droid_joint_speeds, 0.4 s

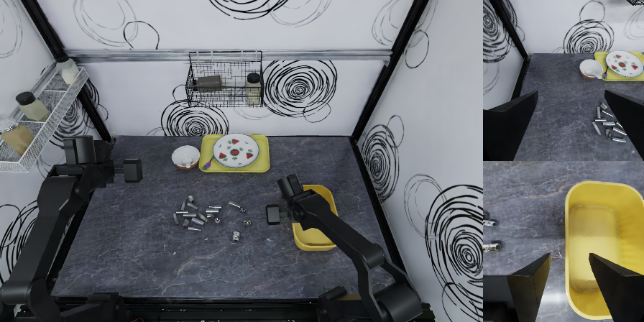R joints 22 78 50 -39 14 18, 294 -229 111, 45 -9 -89, 1 -100 10, 49. L joints 0 70 74 -43 0 0, 355 306 301, 77 1 -63, 1 -100 -1, 86. Camera -135 -49 906, 64 -1 -77, -1 -100 0

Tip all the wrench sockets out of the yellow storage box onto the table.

done
